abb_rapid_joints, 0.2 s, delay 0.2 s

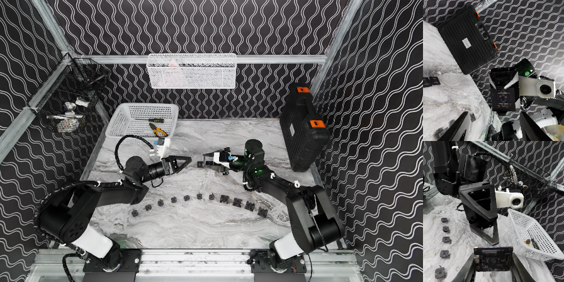R joints 20 87 43 37 -63 -32, 298 -38 239, 11 99 -6, 90 -8 42, 37. L joints -26 92 32 69 47 -67, 302 31 234, 31 -95 10, -49 -7 87, 56. Camera -125 -62 879, 63 0 -78, 0 -100 0
T_ROB_R: MoveAbsJ [20.2,86.7,42.7,37.1,-63.3,-31.9], vmax, fine, tool0;
T_ROB_R: g_MoveTo 36.9;
T_ROB_L: MoveAbsJ [-25.7,91.8,31.6,69.4,47.1,-66.9], vmax, fine, tool0;
T_ROB_L: g_MoveTo 56.1;

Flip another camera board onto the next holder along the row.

T_ROB_R: MoveAbsJ [22.4,78.8,45.3,-1.8,-47.8,-42.9], vmax, fine, tool0;
T_ROB_R: g_MoveTo 31.4;
T_ROB_L: MoveAbsJ [-23.3,84.3,28.7,58.3,46.8,-60.4], vmax, fine, tool0;
T_ROB_L: g_MoveTo 57.4;
